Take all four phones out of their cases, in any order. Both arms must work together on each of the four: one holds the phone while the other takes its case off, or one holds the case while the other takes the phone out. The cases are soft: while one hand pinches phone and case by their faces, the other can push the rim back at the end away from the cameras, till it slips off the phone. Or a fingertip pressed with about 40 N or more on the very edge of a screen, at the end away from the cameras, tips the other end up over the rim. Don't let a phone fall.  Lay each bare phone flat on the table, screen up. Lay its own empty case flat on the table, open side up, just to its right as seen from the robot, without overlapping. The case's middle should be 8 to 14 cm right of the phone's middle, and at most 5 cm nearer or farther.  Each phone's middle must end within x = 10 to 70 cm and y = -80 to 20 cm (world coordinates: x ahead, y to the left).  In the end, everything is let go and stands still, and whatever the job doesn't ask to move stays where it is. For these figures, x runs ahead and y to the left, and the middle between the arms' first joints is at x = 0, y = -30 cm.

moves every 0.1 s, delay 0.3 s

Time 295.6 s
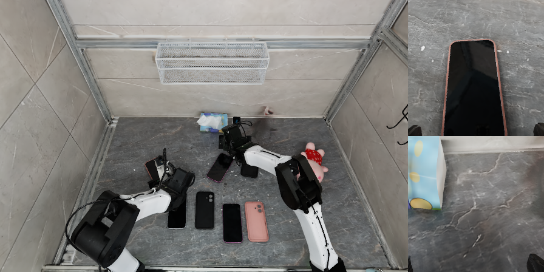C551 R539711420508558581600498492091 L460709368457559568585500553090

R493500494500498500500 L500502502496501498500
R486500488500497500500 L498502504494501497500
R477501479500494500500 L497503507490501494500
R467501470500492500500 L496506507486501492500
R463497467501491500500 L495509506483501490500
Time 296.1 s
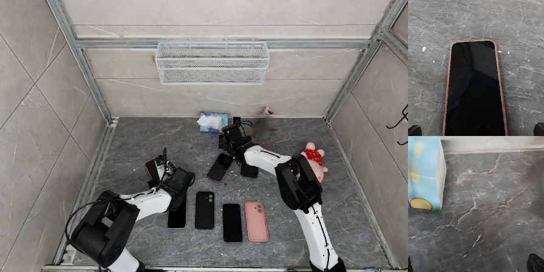C551 R539711420508558581600498492091 L460709368457559568585501553090

R462486469503491502500 L496513504480502490500
R463478473505492504500 L496518501478503490500
R465475474505492504500 L496520500477503490500
R475476482505494504500 L499519497482503492500
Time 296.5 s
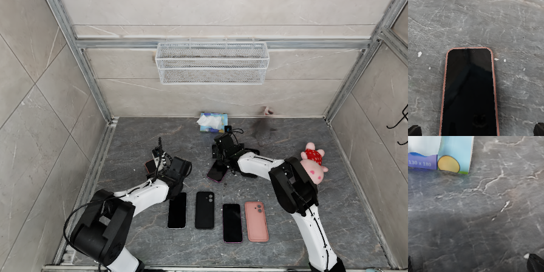C551 R531717412504562578600495499091 L459705372460566564584498554090

R475480480504494504500 L500517497482504492500
R474483478504494503500 L499517497481504491500
R468484473504493503500 L497514501480503490500
R474483478504494503500 L498513499483503491500
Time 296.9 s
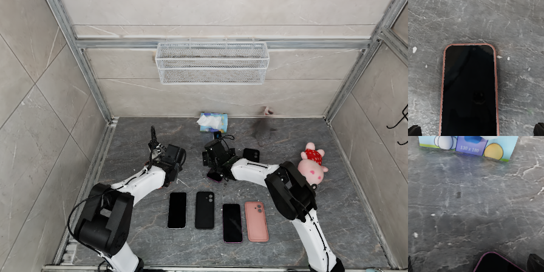C551 R518716402495561579599496510091 L457707375466578552583499555090

R473482477504494504500 L499515496483504491500
R474481478504494504500 L500516495481504491500
R470481475504493504500 L498515499480504490500
R478481481503495504500 L499513498483503491500
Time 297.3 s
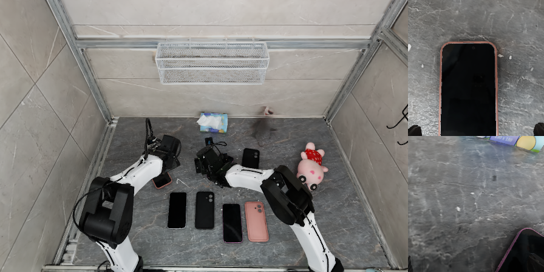C551 R509717394488562578598496518091 L456707378473586542583499555090

R474482477503494503500 L499513495483503490500
R472483476503494503500 L499514494481503490500
R469483473503493503500 L499513497480503489500
R475483479503495504500 L499513495483503490500
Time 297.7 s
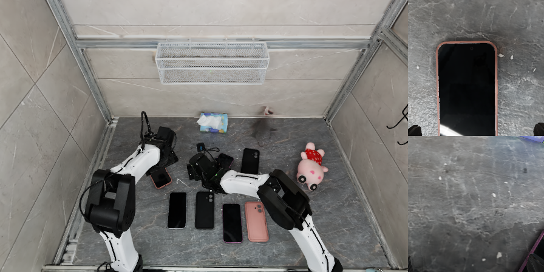C551 R501717387483561577597496525091 L454708381479593531584500555090

R474483479503495504500 L500513492482503490500
R472483479503495504500 L500513491480503489500
R466484476502494504500 L499512496479502488500
R473484482502495504500 L499513492482502490500
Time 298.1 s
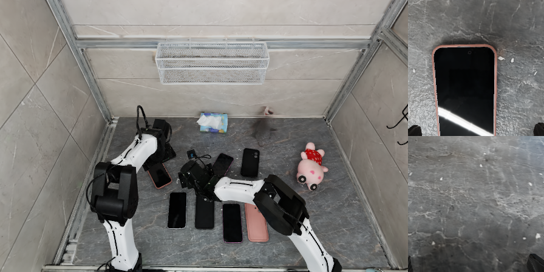C551 R492716379476561575594496533091 L453709384486597520584501555090

R472490479502495502500 L499513488482502490500
R476498479501495500500 L501511486482502490500
R475500479500495500500 L501509491483502490500
R478503480500495499500 L500511490484502490500
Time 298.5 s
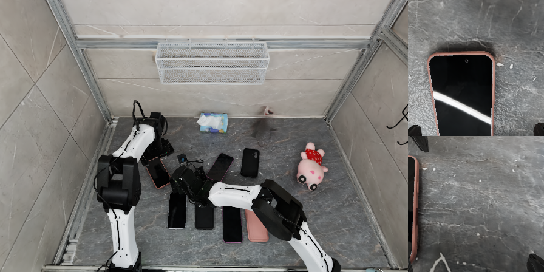C551 R482713372469559575592498540091 L452709387492599509584501554090

R485507485500497498500 L501511486486501492500
R490509488499497498500 L502511484488501493500
R491508491 L503510485490501494500
R492506492500498499500 L502509488491501494500
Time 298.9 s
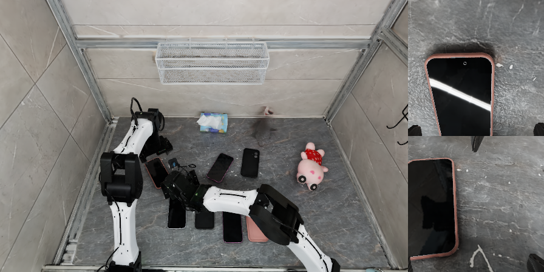C551 R474711366463558573589500545091 L451709389498600501585502553090

R490505491 L501509491492501495500
R491505491500498499500 L501510491492500495500
R491505492 L501509492493500496500
R492505493500498499500 L502507493494500496500
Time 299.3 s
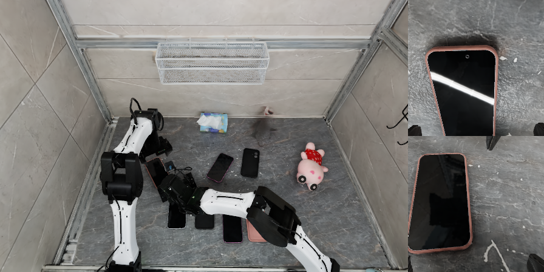C551 R472711363462558572588499547091 L451709387500600496585502553090

R495505494 L502505494495500496500
R496506495 L501505494496500497500
R497506496 L500503496497500498500
R497506497 L500502498
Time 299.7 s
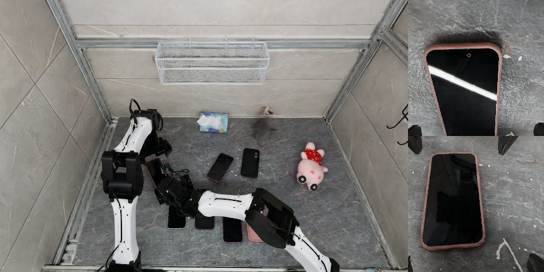C551 R469711361460558571587499549091 L451711386502600492585503552090

R498505497
R498505497
R499505497
R499505498
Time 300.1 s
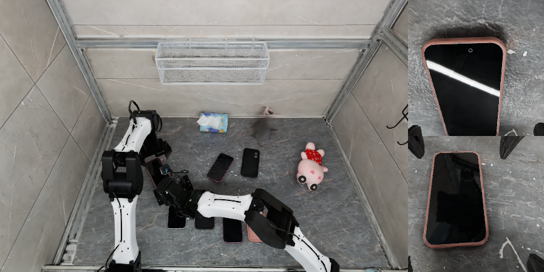C551 R468712361460558571587499549091 L451712385504599489585502552090

R499504498
R500503499
hold
hold
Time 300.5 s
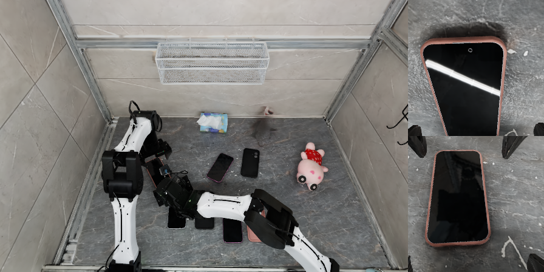C551 R468712360460558571587499550091 L451712385504599489585502552090

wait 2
R497500504500499500500 L498505499
R493501506500498500500 L496510498501498500500
R485507514500497500500 L495520496
R481513520500496499500 L494527493500497500500
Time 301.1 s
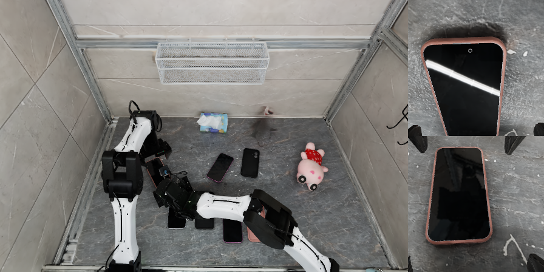C551 R468713360460559571587499550091 L451712385504599489585502552090

R485514515499496498500 L496517498502498500500
R493515515499497497500 L498507503504498500500
R496512514498497498500 L499503504505499500500
R495506511 L500502501503499500500
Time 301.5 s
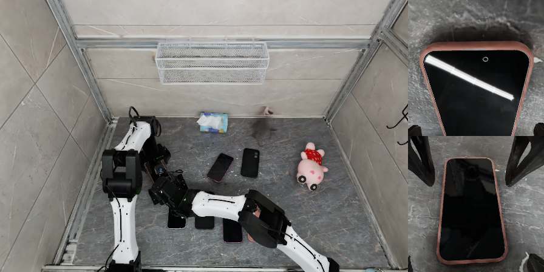C551 R462714363458557571586500551091 L449719382504599485584504554090

R497504507
R500503502 L500496501503499500500
R500502501 L500495500
R499502501 L500495499
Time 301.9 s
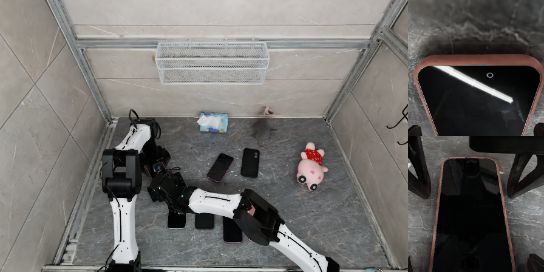C551 R460717367458558570586499552091 L449722383504599487584503554090

R499502501 L500494499
R499504503 L500495501
R498507505 L500498502
R498511507 L500505501
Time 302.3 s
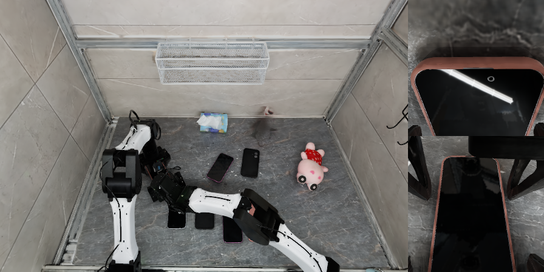C551 R460718367458558569585499553091 L449723382504599487584503554090

R498514506 L500511500
R498513504 L500512499
R498509504500500500500 L500510500
R499510503 L500509500
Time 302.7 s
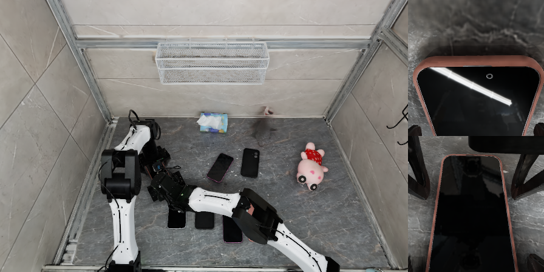C551 R459720368457559569584499554091 L449723383505599489584502554090

R500513502500500498500 L500507501499499501500
R501515501 L500507500
R502516500 L500507499
R504517500498500497500 L501507499
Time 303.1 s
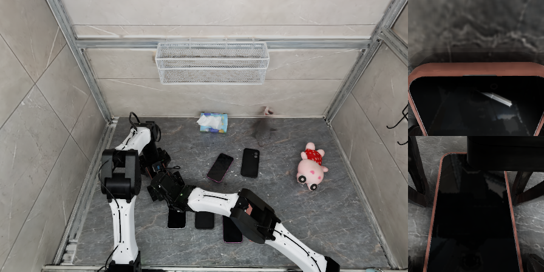C551 R458721369457558569584499554091 L449725383505599490584502554090

R505517499498500497500 L501507499
R505517499498500497500 L501507499
R505517499498500496500 L501507498
R506518499498500496500 L501507499
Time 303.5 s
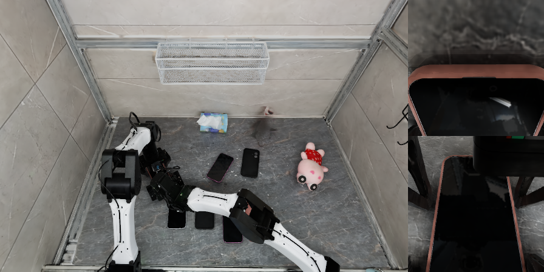C551 R458721370456558569584500554091 L449725383505599490584502555090

R506517499498500496500 L501507498
R506517498498500496500 L501507499
R506517498498500496500 L501506499
R506516498498500496500 L500506499
R506516497498500496500 L500506499
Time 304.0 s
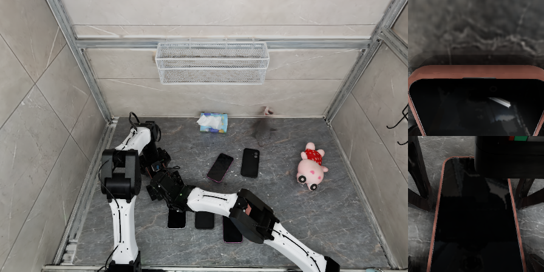C551 R457721370456557569584500554091 L449725383505599490583502555090

R507516497498500496500 L500506499
R507516497498500496500 L500506499
R507516497498500495482 L500506499499500500467
R507515497498500495482 L500506499499500500467
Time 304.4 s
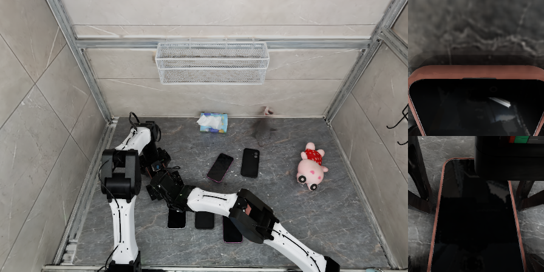C551 R457721370455557569584500554091 L449725383505599490583502555090

R507515496497500495490 L499506498498500500480
R505515494497499495500 L500506498498500500483
R505515494497499495500 L500506498498500500483
R505515494497499495500 L500506498499500500483
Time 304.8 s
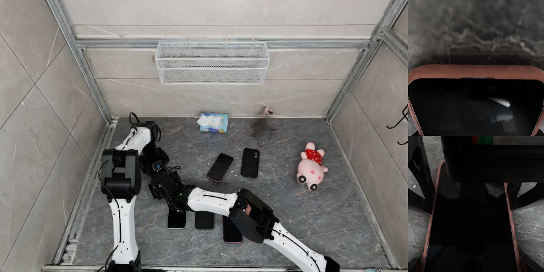C551 R457721371456556570585501553076 L449725383505599490583502555075

R506520494496499496500 L501492501501500499490
R507525494494498497500 L503478504503500498490
R508534491491498501500 L506471505504500496490
R509542489487499505500 L509465506505500494490
R511547487484499506500 L510462505505500494490
R511551485481498507500 L512459504505500493490
R511552484481498504500 L512460503504500493490
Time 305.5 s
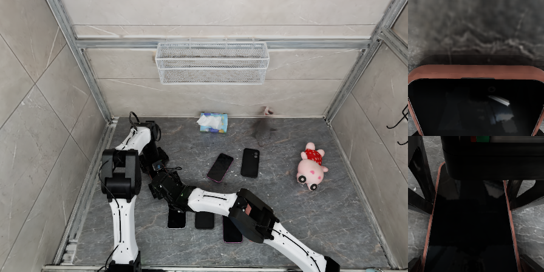C551 R457721371454553571585502553076 L449725384504599491583502555075

R511553483482498500500 L511460502504500493490
R513555482487497491500 L510462500504500493490
R514557481493497482500 L509463497503500494490
R515557481495497477500 L508464496502500495490
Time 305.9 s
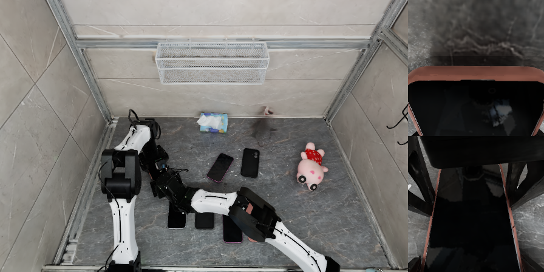C551 R457720373448546572584512553076 L448722385503600492583502556075

R517557482497497474500 L507464496502501495490
R519557484498498472500 L506464495502500496490
R520557484499498471500 L506464494501500496490
R520556483499498469500 L506464494501501497490
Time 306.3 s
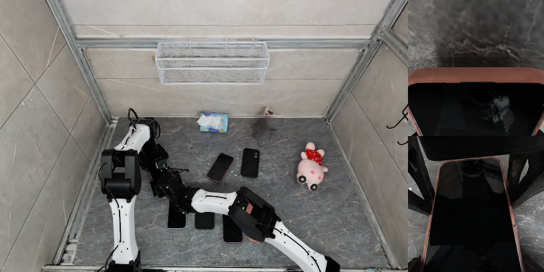C551 R457720373448545573584511553076 L448721385503600492583502556075

R521557483500497468500 L504465493501500497490
R522557483497497470500 L504467493501500497490
R522557482495497474500 L504467493501500497490
R518544484492498481500 L505470493501501497490
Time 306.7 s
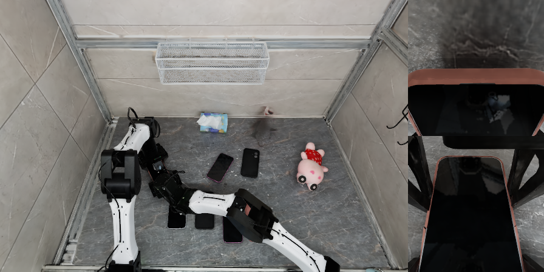C551 R456720374453545576585500553076 L448721386503600492583502556075

R516533486489498488500 L505474493500501497490
R513520488488499491500 L504481492
R511510488487499493500 L503487492499501498490
R508502488488499494500 L503491491498501498490
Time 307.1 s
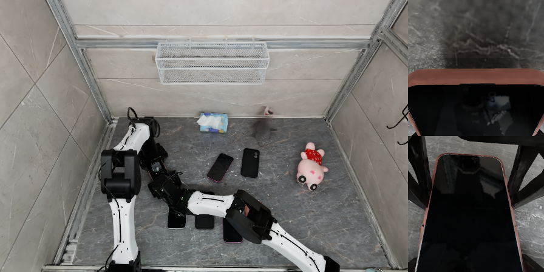C551 R456721374455544577585495552076 L448720385503600492583502556075

R506496490489499496500 L503494492
R504492491491500497500 L502495492
R504490491491500496516 L501498493
R505489491491499495516 L501500494
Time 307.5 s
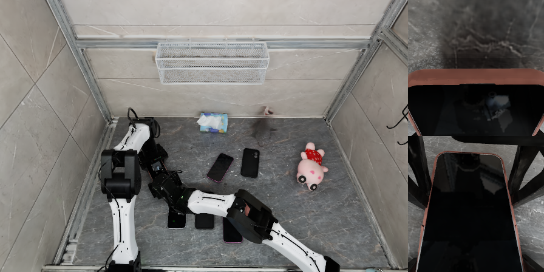C551 R457721373455549575585497553076 L448721385504600491583502556075

R504489491493499495510 L502498495
R502489490495498497500 L502498498
R502489491496499497500 L502499499
R502488492497499498500 L501500499
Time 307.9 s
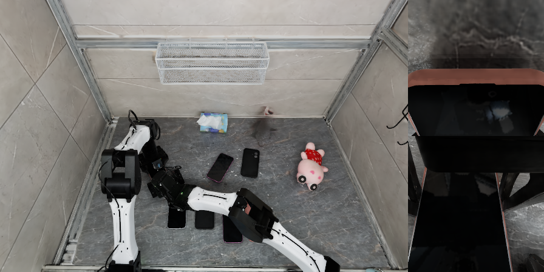C551 R458721373457555572586499552091 L448723383504599489583503556075

R501488492497499498500 L501502499
R501488492498498498500 L501505499
R501488492498498498500 L501504499
R501488493498498498500 L501502499
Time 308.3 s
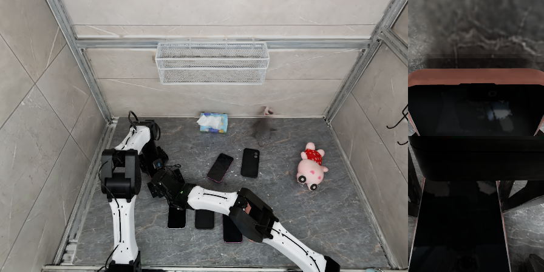C551 R458721373457556571586500552091 L448724383504599489583502556075

R501488492498498498500
R501488492498498498500
R501488492498498498500
R501488493498498498500
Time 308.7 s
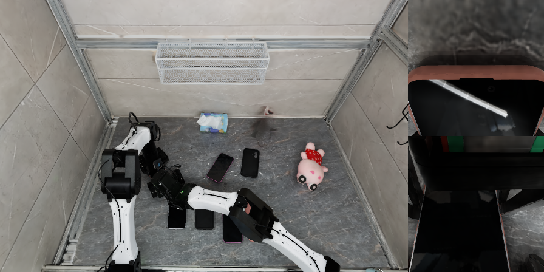C551 R458721373457556571586500552091 L448725383504599489583502556075

R501488492498498498500
R501488492498498498500
R501488492498498498500
R501488492498498498500
R501488492498498498500
R501488492498498498500
R501488492498498498500
R498487491498498498500
R496486489498498498500 L502501499
R495485489498498498500
R495486490
R495486491
R495485492
R494485492
R495486492
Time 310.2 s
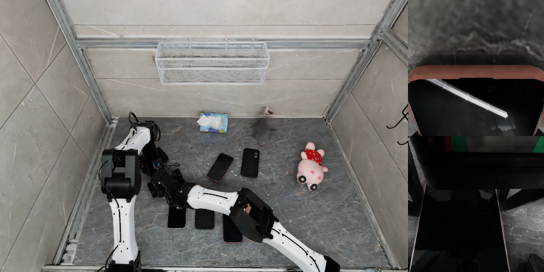C551 R459721372458558570585499552091 L448725383504599490583502556075

R495486493
R494486493
R495487494
R495487494
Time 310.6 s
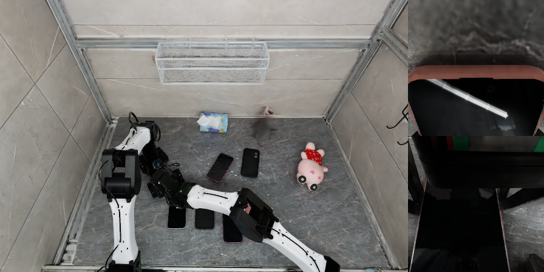C551 R459721372459559570585498552091 L448725383504599490583502556075

R495487496
R496487498
R496487500
R496488501
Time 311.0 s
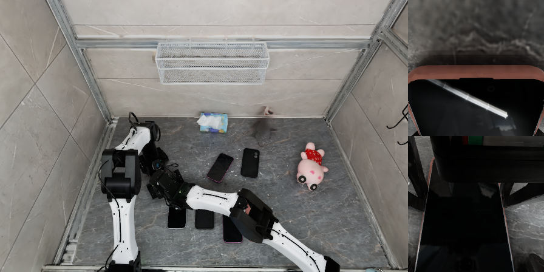C551 R458721371459560569585498552091 L448725383504599490583502556075

R497488503502500503500
R497488504502500503500
R497488503502500503500
R497489504502501503500
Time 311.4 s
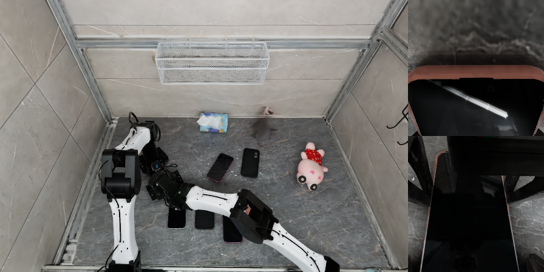C551 R458721370459561568585497553091 L448725383504599490583502556075

R497489504502501503500
R497489504502501503500
R497489504502501503500
R497489504502501503500
R497489504502501503500
R497490503502501503500
R498490503502501503500
R498492503
R499492503
R499494503
R500497503
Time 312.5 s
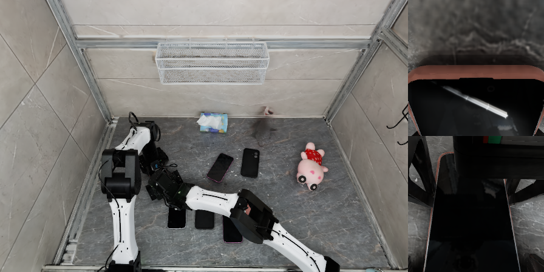C551 R458720369459561568584497553091 L448725383504599490583502556075

R501500502
R501501502
R502502501
R502503501
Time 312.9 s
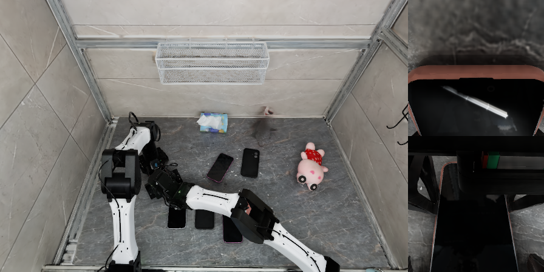C551 R457718370457559569585499553091 L448725383504599490583502556075

R502503501
R501503502
R500503503
R499502502
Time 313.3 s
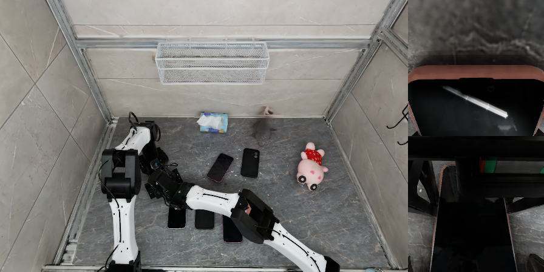C551 R457718370458558569585499553091 L448725383504599490583502556075

R499502501
R500505500
R502508500
R502509500
R502508500
R501508500
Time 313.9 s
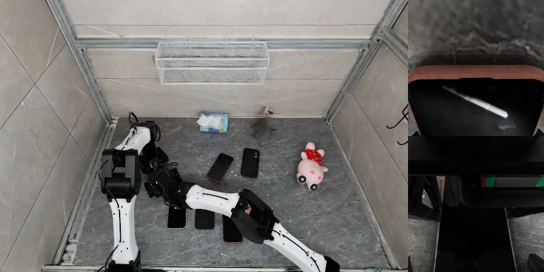C551 R456716371457557570585500553091 L448725383504599490583502556075

R501508499
R501509499
R502511499
R502510499
R501510499
R501509499
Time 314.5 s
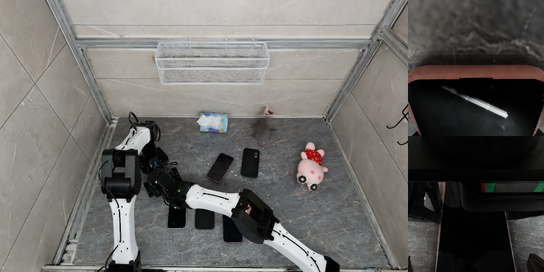C551 R456715371457557570585500553091 L448725383504599490583502556075

R501509499
R501507499
R500504499
R500502500
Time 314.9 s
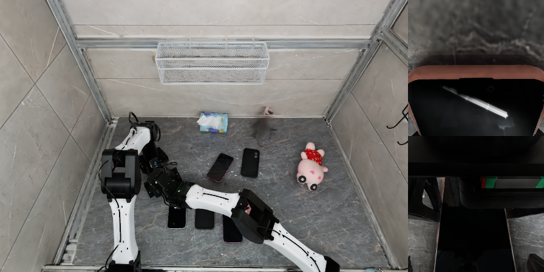C551 R456716371457558570585499553091 L448725383504599490583502556075

hold
hold
hold
hold
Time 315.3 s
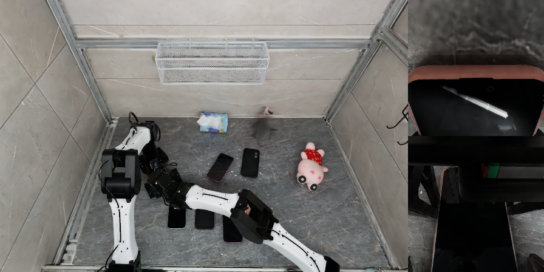C551 R456718370458558569585499553091 L448725383504599490583502556075

hold
R501501501
R503502502
R502502501
R502503500
R502502500
R502502500
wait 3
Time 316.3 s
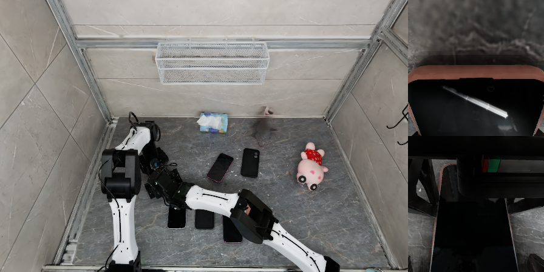C551 R457718370458559569585498553091 L448725383504599490583502556075

R499496501
R498494502
R498494501
R499495501
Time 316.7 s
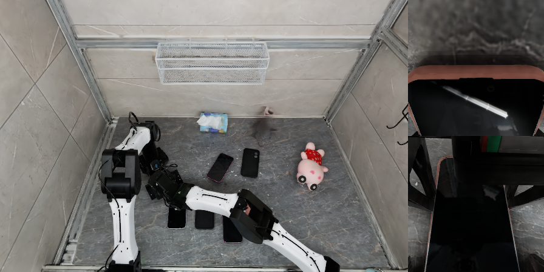C551 R457720370458559569585498553091 L448725383504599490583502556075

R499496500
R499496500
R499496500
R500497500
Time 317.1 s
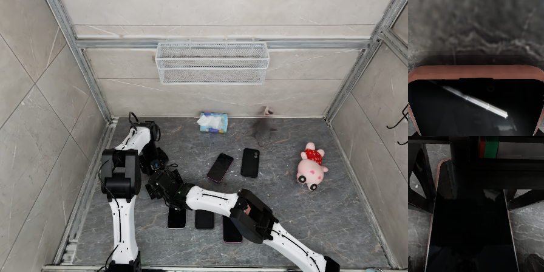C551 R457720370458559569585498553091 L448725383504599490583502556075

R500497500
R500496500
R500497500
R500497500
R500497500
R500497500
R500497500
R500497500
R500497500
R500497500
R500497500
R500497500
R500497500500500500466
R500497500500500500466
R500497500500500500481
R499497499500500500484
R499497499500500500484
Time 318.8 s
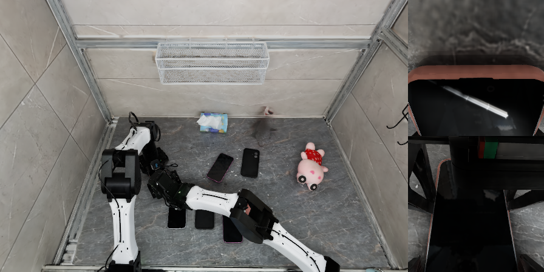C551 R457720370458559569585498553075 L448725383504599490583502556075

R499497499500500500484
R500496498499500500490 L501500499500500500490
R500495497 L500499499
R503491493 L500498500
R506486488 L500498500
R507487490 L500498501
R507485491 L498498502
R504483491502501502490 L493498504
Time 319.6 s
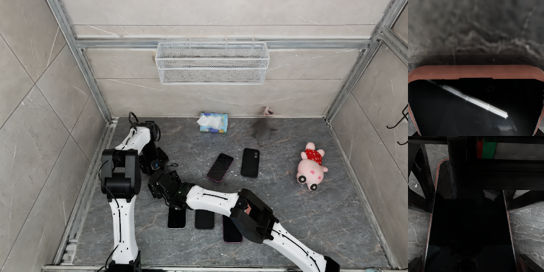C551 R458719370458559569584498554074 L449725383505599489583502556075

R504482489503501502490 L492499506502501502490
R503481489504501503490 L489499508503501503490
R500481490504502503490 L486499510505501504490
R500481491504502503490 L484500513506502505490
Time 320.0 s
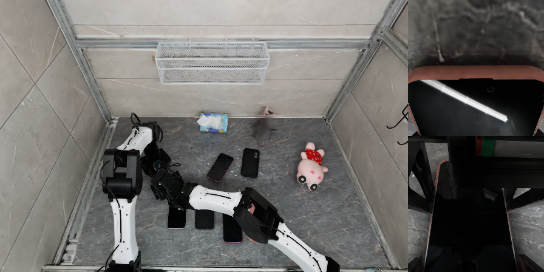C551 R461718368459562567584498554074 L452725380508599485582502556075

R500480490504502503490 L482500515507502506490
R501480489505502503490 L482500516507502506490
R500481491505502503490 L480500518508502507490
R498481493505502503490 L479501520509502507490
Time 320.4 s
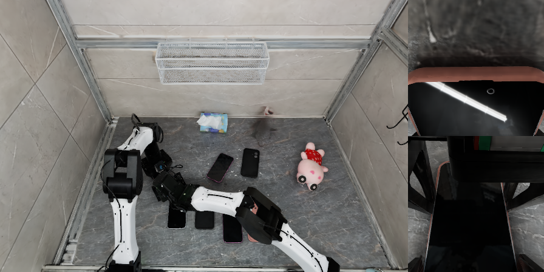C551 R463718366458561567584498554074 L454724378511598482582501557075

R497482495505502502490 L478501522510502508490
R496482495504502502490 L477501522510502508490
R497482495504502502490 L477501522510502508490
R497482495504502502490 L477501522510502508490
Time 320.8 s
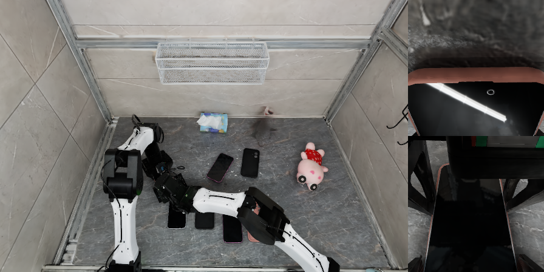C551 R464717365457561567584499554074 L455724377512597480582502557075

R496482495504502502490 L478501522510502508490
R496482495504502502490 L478501522510502508490
R495484498504502502490 L477501522510502508490
R493486500504502502490 L478502522510502508490
R490491506504502502490 L478503522510502508490
R486495511504502501490 L478504522510502508490
R486496511504502502490 L478504522510502508490
R484499514504502503490 L478505521510502508490
R485502515504502503490 L481505519509501508490
R485504516504502503490 L483505518508501508490
